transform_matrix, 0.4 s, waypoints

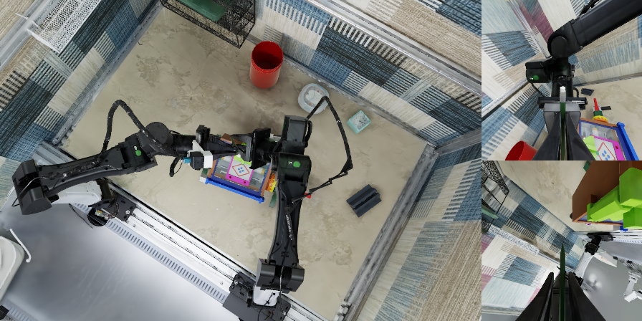R 346 1 284, -11 86 -49, -77 -39 -51, 23. L 307 -14 353, 45 -89 -1, -78 -39 -49, 6. Camera 163 -126 1189, 16 9 -98, 53 -85 0
right matrix: 0.628 -0.770 -0.110 0.346 -0.323 -0.387 0.864 0.001 -0.708 -0.506 -0.492 0.284; gripper: 0.023
left matrix: -0.434 -0.781 0.449 0.307 -0.227 -0.387 -0.894 -0.014 0.872 -0.490 -0.010 0.353; gripper: 0.006

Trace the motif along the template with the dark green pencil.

right matrix: 0.616 -0.778 -0.120 0.346 -0.324 -0.390 0.862 0.001 -0.718 -0.492 -0.493 0.280; gripper: 0.020
left matrix: -0.432 -0.780 0.452 0.307 -0.224 -0.393 -0.892 -0.014 0.874 -0.487 -0.006 0.353; gripper: 0.000
